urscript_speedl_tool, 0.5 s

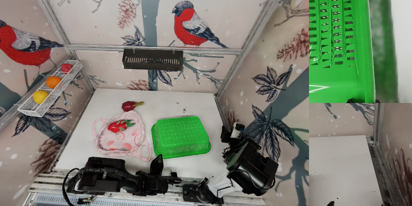R 455 685 365, 12 19 97, 99 1 -13, 43. L 37 773 216, 35 29 89, -7 96 -28, 18. Camera 814, 0 77 64, 100 0 0

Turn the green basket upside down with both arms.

speedl(in_tool([0.000, 0.000, 0.000, 0.00, 0.00, 0.00]), a=5) # right
rq_move(130) # right
speedl(in_tool([0.001, 0.006, 0.001, -0.02, 0.00, 0.01]), a=5) # left
rq_move(217) # left
